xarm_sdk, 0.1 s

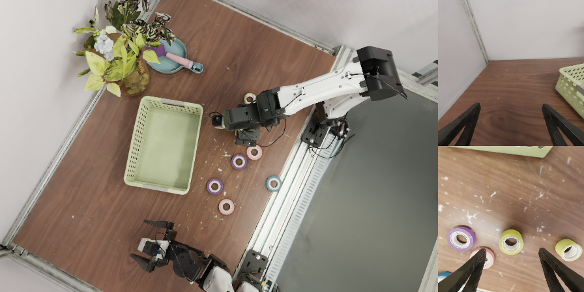R 239 -134 56, 20 8 -98, 39 -92 1, 80. L 356 316 105, 97 16 -18, 15 -98 -11, 97. Camera 213 79 942, 8 -14 -99, -89 -45 0
right.set_servo_cartesian([238.7, -134.5, 55.9, 179.6, -12.1, 23.1])
right.set_gripper_position(705)
left.set_servo_cartesian([356.2, 316.3, 104.6, -147.7, -78.1, -23.2])
left.set_gripper_position(850)

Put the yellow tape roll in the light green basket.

right.set_servo_cartesian([235.2, -136.1, 55.9, 179.3, -10.6, 22.8])
right.set_gripper_position(697)
